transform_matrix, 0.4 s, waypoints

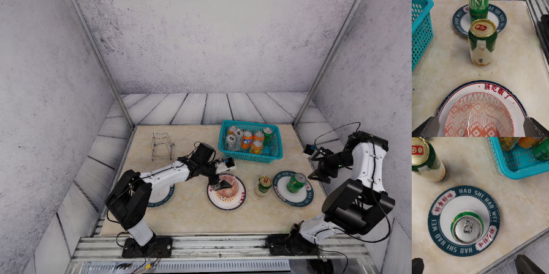R 257 -410 219, 28 33 -90, 86 -50 9, 88. L 252 -46 156, -1 -81 -58, -100 0 2, 82. Camera -139 55 875, 67 0 -75, -1 -100 -1
right matrix: 0.416 0.864 0.284 0.257 0.804 -0.495 0.329 -0.410 0.425 0.091 -0.901 0.219; gripper: 0.088
left matrix: 0.017 -1.000 -0.006 0.252 -0.581 -0.005 -0.814 -0.046 0.814 0.017 -0.581 0.156; gripper: 0.082

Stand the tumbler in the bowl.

right matrix: 0.416 0.864 0.283 0.257 0.804 -0.495 0.329 -0.410 0.424 0.091 -0.901 0.219
left matrix: 0.020 -1.000 -0.004 0.256 -0.583 -0.008 -0.812 -0.057 0.812 0.019 -0.583 0.110; gripper: 0.068
